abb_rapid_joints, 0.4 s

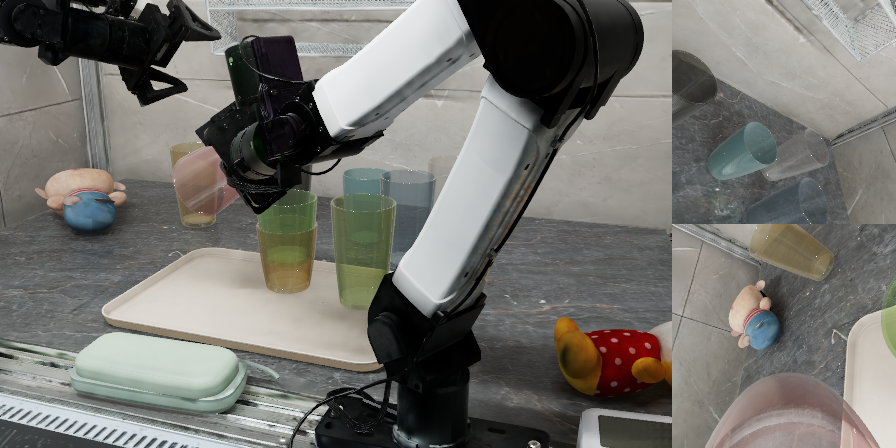R joints 63 64 29 15 20 67, 221 -13 202, 72 62 -32, 11 -55 -83, 69. L joints -31 66 51 1 -4 -50, 355 114 308, 86 -43 -26, -10 -66 74, 91. Camera -551 -403 403, 90 31 -31, 32 -95 0
T_ROB_R: MoveAbsJ [62.6,63.6,29.2,15.2,20.3,67.2], vmax, fine, tool0;
T_ROB_R: g_MoveTo 69.1;
T_ROB_L: MoveAbsJ [-30.6,66.0,50.7,1.0,-4.0,-50.4], vmax, fine, tool0;
T_ROB_L: g_MoveTo 91.3;

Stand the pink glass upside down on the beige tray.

T_ROB_R: MoveAbsJ [68.7,63.6,32.8,-0.4,31.4,62.9], vmax, fine, tool0;
T_ROB_R: g_MoveTo 28.9;
T_ROB_L: MoveAbsJ [-28.6,79.1,60.0,-1.0,-4.7,-35.6], vmax, fine, tool0;
T_ROB_L: g_MoveTo 92.2;
